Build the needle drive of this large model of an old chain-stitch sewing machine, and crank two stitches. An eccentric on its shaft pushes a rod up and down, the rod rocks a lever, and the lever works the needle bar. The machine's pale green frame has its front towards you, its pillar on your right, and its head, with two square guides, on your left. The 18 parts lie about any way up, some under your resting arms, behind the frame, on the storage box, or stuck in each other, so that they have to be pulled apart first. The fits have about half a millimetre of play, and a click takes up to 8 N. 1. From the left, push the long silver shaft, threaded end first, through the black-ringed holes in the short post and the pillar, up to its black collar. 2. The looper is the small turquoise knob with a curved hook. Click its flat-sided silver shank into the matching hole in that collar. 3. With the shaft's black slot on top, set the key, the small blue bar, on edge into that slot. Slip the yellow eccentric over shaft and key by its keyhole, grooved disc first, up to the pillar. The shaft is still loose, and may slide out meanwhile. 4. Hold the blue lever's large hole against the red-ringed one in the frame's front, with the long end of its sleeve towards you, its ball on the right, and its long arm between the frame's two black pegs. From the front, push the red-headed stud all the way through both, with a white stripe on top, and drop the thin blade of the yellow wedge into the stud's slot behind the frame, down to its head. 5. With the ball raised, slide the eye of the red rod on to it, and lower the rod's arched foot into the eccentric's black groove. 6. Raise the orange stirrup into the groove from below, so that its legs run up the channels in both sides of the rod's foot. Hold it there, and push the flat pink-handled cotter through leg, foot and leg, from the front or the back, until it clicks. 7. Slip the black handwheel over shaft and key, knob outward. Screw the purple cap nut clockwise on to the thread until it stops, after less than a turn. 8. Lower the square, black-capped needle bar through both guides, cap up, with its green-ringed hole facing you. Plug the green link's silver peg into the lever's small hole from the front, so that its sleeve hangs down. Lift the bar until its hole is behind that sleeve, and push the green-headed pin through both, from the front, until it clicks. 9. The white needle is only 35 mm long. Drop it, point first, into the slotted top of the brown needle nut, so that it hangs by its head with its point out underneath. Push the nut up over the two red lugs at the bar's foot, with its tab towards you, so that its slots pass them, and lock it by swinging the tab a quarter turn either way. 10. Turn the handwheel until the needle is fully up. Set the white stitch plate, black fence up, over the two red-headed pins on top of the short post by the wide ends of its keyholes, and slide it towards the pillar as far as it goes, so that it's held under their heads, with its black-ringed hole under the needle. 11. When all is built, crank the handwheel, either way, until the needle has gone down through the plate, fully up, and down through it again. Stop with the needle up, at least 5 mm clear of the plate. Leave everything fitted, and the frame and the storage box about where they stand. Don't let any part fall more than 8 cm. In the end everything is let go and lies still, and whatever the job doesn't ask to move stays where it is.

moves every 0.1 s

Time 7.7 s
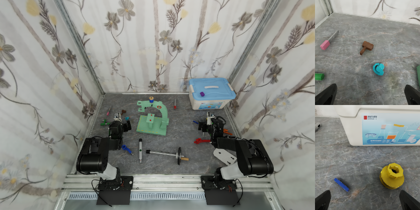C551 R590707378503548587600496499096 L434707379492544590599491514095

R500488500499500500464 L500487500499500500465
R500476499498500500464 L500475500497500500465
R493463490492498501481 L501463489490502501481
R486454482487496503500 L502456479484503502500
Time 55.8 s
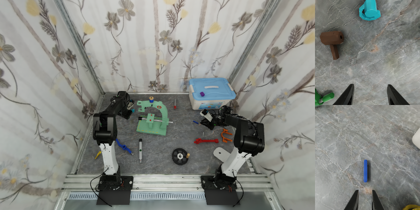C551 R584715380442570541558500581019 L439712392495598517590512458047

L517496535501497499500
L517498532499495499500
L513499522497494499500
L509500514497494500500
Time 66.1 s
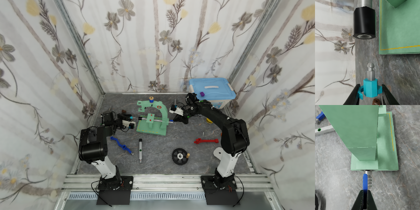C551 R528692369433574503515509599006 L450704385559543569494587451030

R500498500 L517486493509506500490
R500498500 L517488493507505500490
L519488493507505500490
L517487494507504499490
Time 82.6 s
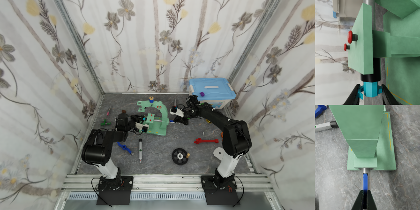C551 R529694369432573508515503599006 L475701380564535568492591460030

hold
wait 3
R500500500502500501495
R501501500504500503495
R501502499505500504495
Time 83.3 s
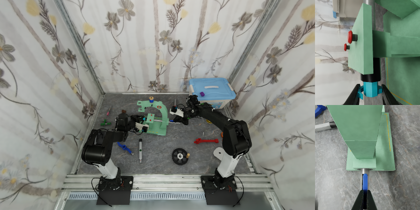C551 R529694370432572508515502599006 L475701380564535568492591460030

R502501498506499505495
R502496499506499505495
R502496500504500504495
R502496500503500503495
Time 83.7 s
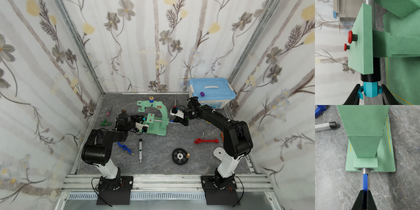C551 R529695369430570510514500599006 L475701380564535568492591460030

R502496500503500502495
R502496499503500502495
R502496500
R501497499
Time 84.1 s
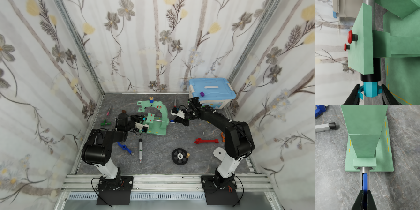C551 R529694370429569512515498599006 L475701380564535568492591460030

hold
R499501498
R499501498
R498500498
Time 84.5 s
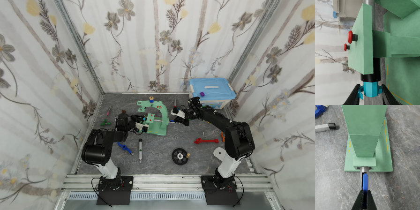C551 R529694370428569513515497599006 L475701380564535568492591460030

hold
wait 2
R500501499502500499495
R499501497505500498495
R499500498505500498495
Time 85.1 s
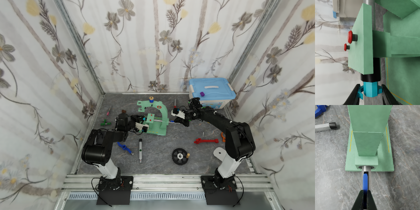C551 R530694368428568513515497599006 L475701380564535568492591460030

R499498501505500498495
R499498504504501498495
R500501504502501498495
R500501503502501497495
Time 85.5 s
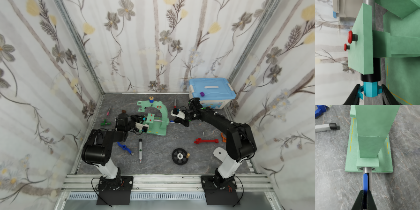C551 R529694368428568514514494599006 L475701380564535568492591460030

R500502502501501497495
R500501502
hold
hold
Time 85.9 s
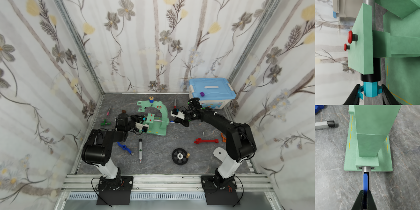C551 R529694369430570515515493599006 L475701380564535568492591460030

hold
hold
R499498501
R499498501
R499498501
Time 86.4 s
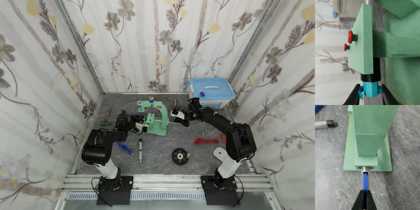C551 R529694369430570516515493599006 L475701380564535568492591460030

hold
hold
hold
hold
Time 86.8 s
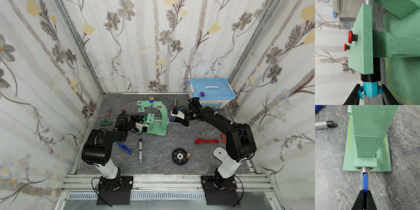C551 R529694369430570516515493599006 L475701380564535568492591460030

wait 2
R500503500
R500505500
R500505499
R499504499
R500504499
R500504500
R500504500
R500504500
R500504500
R500504500
R500505499
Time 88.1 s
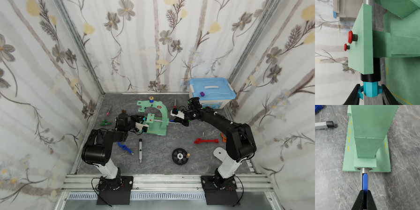C551 R529694369430569516515492599006 L475701380564535568492591460030

R500505498
R501505498
R500503499
R500502499
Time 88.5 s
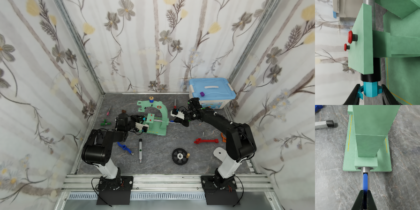C551 R529695369430570516515492599006 L475701380564535568492591460030

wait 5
R500503500
R500504500
R500503500
R500503500
R501503500
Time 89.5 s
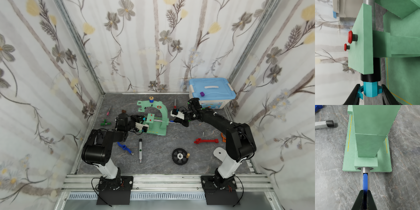C551 R529695369429569516514492599006 L475701380564535568492591460030

R501503500
R501503500
R501503499
R501503499
R501503499
R501503499
R501503499
R501503499
R501503499
R502502499
R502499500
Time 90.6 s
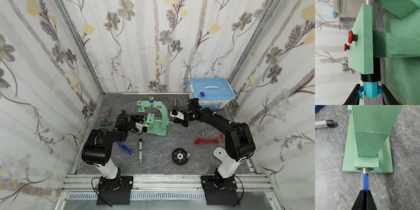C551 R529696369429569515514493599006 L475701380564535568492591460030

R502498500
R502498500
R502498500500501500514
R502498500500501500513
R502498500500500500510
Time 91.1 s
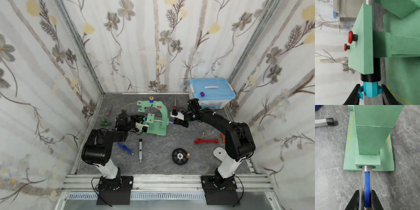C551 R529697368430570515514494599017 L475701380564535568492591460030

R499496501
R499495501
R498495501
R499496501
R498496501
R498496501
R498496501
R499496501
R499496501
R499496501
R499496501
R499496501
R499496501
R499496501
R499497501
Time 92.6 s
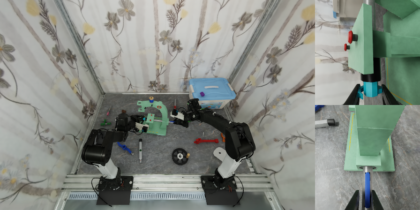C551 R529696368430570514514494599018 L475701380564535568492591460030

R499498501
R500498501
R500498501
R500498501
R500498501
R500498501
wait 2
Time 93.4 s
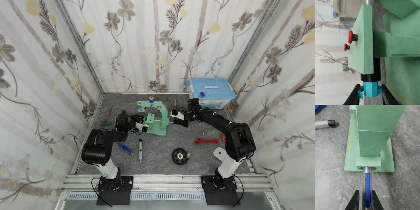C551 R529696368429569514514494599018 L475701380564535568492591460030

hold
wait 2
R508492500
R517484498
R523479497500508500540
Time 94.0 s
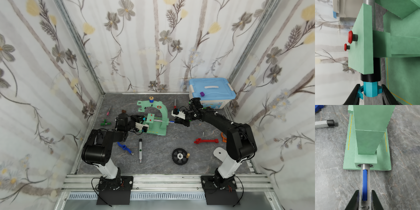C551 R532693369429569517515492598027 L475701380564535568492591460030

R524479494499515500540
R524489494497520500533
R527504497494525500513
R529515505493529500507
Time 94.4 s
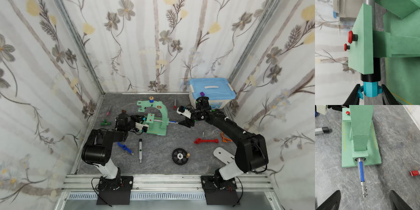C551 R538685367432567530531489594069 L475701380564535568492591460030

R530518509494531500500
R529516512496531500500
R529512514497532501500
R530512515498532501500
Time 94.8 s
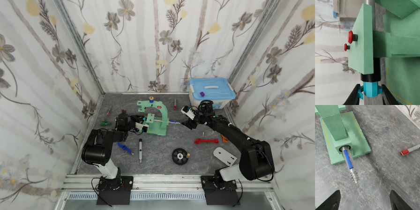C551 R546688369442567545555492583069 L475701380564535568492591460030

R531513515498532501500
R531514515498533502500
R531514515498533502500
R532514515499533502500
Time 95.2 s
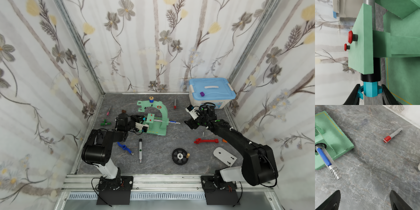C551 R553690372455567559576494565069 L475701380564535568492591460030

R532514515499533502500
R533514514499533502500
R533514513500533502500
R533515512500533502500
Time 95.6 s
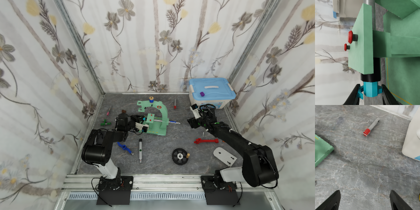C551 R561693375472568568591496542069 L475701380564535568492591460030

R533515512500534502500
R533515512500534502500
R533518511500534501500
R532523509498533501500
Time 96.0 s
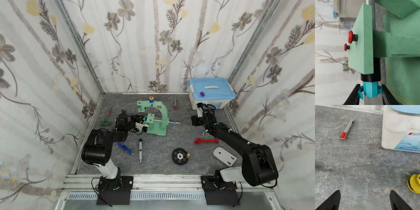C551 R569694378491566575599498514069 L475701380564535568492591460030

R532527507497533501500
R531526506497533501500
R531524507498533500500
R530521507500533500500
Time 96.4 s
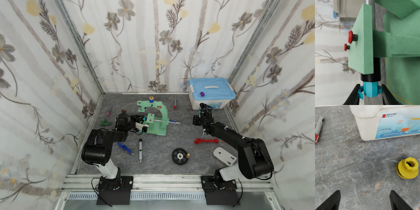C551 R577700380511569572599499486069 L475701380564535568492591460030

R530517508501533500500
R530515507501533500500
R530516507500533500500
R531518504499533499500
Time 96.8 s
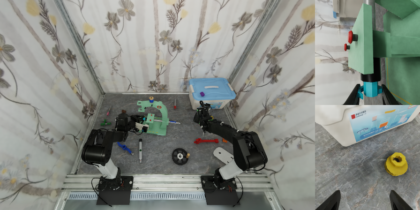C551 R583703383528569567591502460069 L475701380564535568492591460030

R533521501498534499500
R534523499497534498500
R535523497497534498500
R529519495497526497500
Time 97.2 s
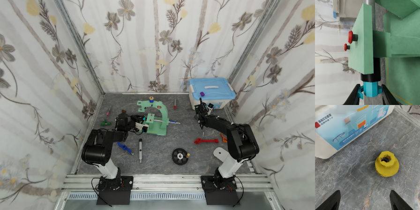C551 R589707386543571556577504436069 L475701380564535568492591460030

R527518493497524496500
R525517492497522496500
R525517494497522496500
R522517493496518495500
